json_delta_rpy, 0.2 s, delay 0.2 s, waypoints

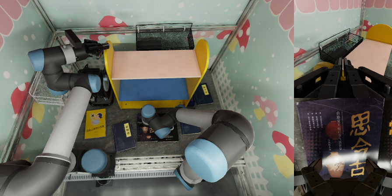R 228 13 29, -1 -1 -100, -7 -100 1, 85. L 466 213 556, 56 -77 -30, -81 -59 -1, 4. Camera -103 46 1075, 48 -3 -88, -4 -100 1

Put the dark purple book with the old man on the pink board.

{"right": {"position": {"x": -59.9, "y": 2.6, "z": 20.0}, "rotation": {"roll": 0.2, "pitch": -0.3, "yaw": 0.1}}, "left": {"position": {"x": 0.1, "y": 0.0, "z": -4.0}, "rotation": {"roll": 0.0, "pitch": 0.7, "yaw": -0.1}, "grip": 0.04}}
